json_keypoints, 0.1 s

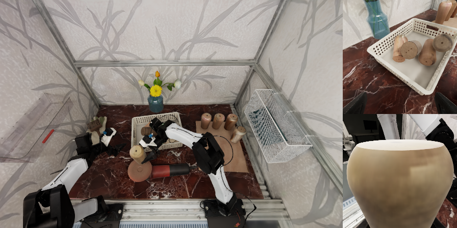R 202 105 210, -65 75 -13, 75 66 4, 58. L 333 249 160, 67 -62 -42, -70 -72 -5, 94. Camera -91 -45 878, 64 -1 -76, -4 -100 -1
{"right": {"points": [280.4, 15.5, 225.9, 172.9, 79.5, 208.5, 231.9, 131.2, 211.6]}, "left": {"points": [253.6, 323.4, 210.4, 293.6, 208.4, 157.1, 373.3, 290.4, 162.7]}}

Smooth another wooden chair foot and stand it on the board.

{"right": {"points": [279.6, 14.4, 214.2, 185.7, 90.9, 203.4, 214.5, 116.5, 202.8]}, "left": {"points": [248.2, 331.6, 192.4, 291.6, 218.6, 137.3, 366.6, 305.5, 137.6]}}
